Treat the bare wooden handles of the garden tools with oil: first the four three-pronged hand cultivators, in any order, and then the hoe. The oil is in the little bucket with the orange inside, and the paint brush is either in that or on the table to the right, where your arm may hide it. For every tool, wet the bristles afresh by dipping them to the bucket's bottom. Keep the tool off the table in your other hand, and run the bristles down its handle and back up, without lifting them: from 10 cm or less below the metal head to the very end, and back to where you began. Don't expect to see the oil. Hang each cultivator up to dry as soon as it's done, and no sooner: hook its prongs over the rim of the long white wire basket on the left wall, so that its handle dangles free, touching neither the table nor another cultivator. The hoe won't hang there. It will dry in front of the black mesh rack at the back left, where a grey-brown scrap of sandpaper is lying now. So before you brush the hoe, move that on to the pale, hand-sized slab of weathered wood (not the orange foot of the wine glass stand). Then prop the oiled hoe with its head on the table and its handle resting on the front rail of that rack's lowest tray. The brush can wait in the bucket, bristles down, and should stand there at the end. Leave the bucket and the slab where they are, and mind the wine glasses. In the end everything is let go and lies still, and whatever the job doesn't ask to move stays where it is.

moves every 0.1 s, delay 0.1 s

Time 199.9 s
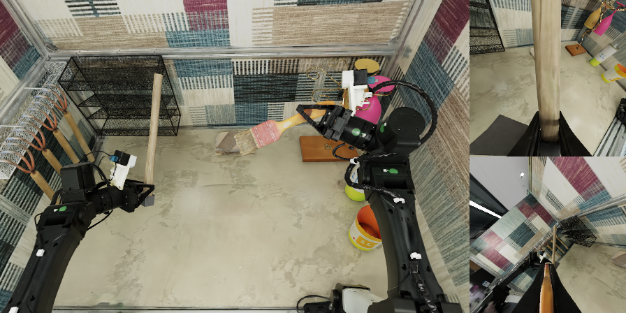C553 R528606360415488551529571565010 L428668351556556561582471451023

R512475480501509502491 L462561497480484513490
R515481479501511500491 L456567498479483516490
R510477479502508501491 L461561495480484514490
R514482479502510499491 L456567495479483516490
R509478479503508500491 L461560493480484513490
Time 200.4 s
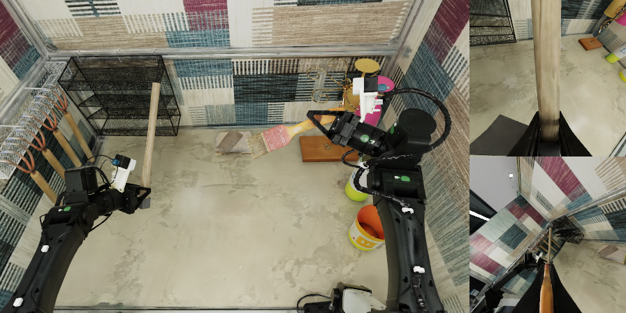C553 R533611360419495558538571559010 L423675353546562563588477458023

R514483479502510498491 L455566493479482515490
R508479479503508499491 L460560491480484513490
R505475480504506501491 L464554490481486512490
R507479479504507498491 L460559489480484514490
R514485479504510495491 L453567490479482517490
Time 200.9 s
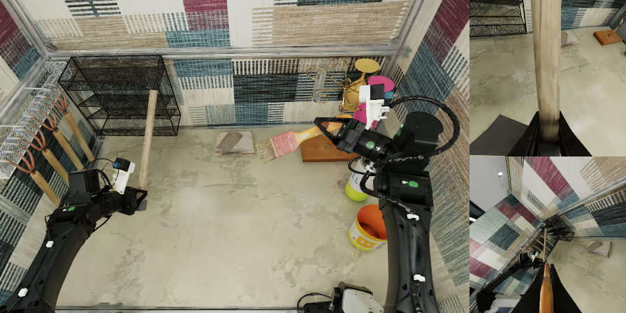C553 R538615360423501564546570554010 L418681355538567564592483464023

R512482479504509497491 L455566489479483515490
R503475479505506499491 L461559485479485513490
R504479480504507497491 L458559485480484514490
R504477481504507498491 L462552485482485513490
R511483481503510496491 L455563485480482516490
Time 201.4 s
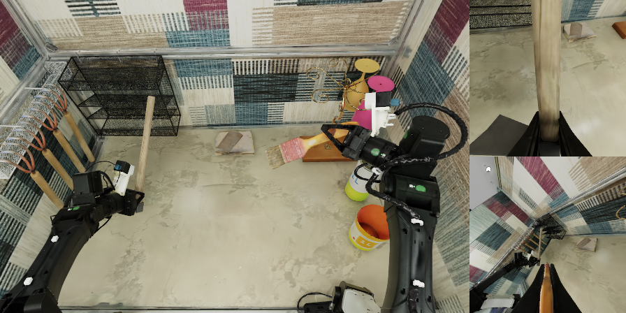C553 R543621359428509569555568549010 L413689358527571565595490471023

R506479482504508497491 L459559482479484514490
R511484482504510495491 L453565482479482516490
R505480482505508497491 L458556481480484514490
R511485483504510495491 L452562481480482516490
R505481483504508496491 L458555479480483514490
